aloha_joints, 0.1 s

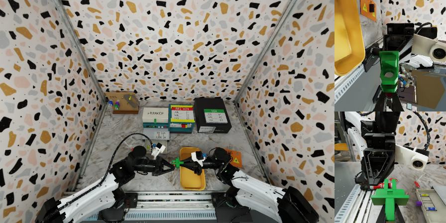R joints 39 57 15 38 -51 -3, 132 -28 209, -1 100 -5, 100 1 -1, 11. L joints -47 48 27 1 43 -77, 106 22 222, -3 -97 -25, 0 -25 97, 9. Camera -100 59 905, 63 -2 -78, -1 -100 2
[-0.827, 0.841, 0.475, 0.016, 0.749, -1.336, 0.09, 0.675, 0.992, 0.256, 0.660, -0.896, -0.051, 0.11]

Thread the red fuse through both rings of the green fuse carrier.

[-0.828, 0.839, 0.478, 0.005, 0.792, -1.329, 0.02, 0.671, 0.984, 0.259, 0.655, -0.875, -0.048, 0.04]
